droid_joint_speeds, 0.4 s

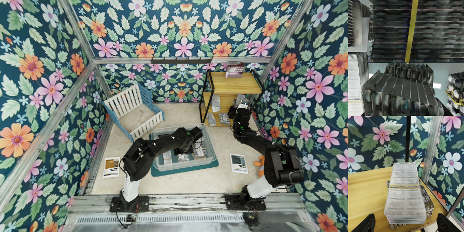R joints 4 91 52 28 26 5, 479 -345 225, 91 -38 -19, -38 -92 1, 74. L joints -52 111 86 -59 -11 -60, 266 22 72, 20 5 -98, 15 -99 -2, 61. Camera -120 73 885, 63 -1 -77, -1 -100 0

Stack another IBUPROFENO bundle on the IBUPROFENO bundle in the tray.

[-0.05, 0.14, 0.15, -0.03, -0.04, -0.01, 0.18, 0.00, 0.00, -0.01, 0.01, 0.00, 0.00, 0.51]
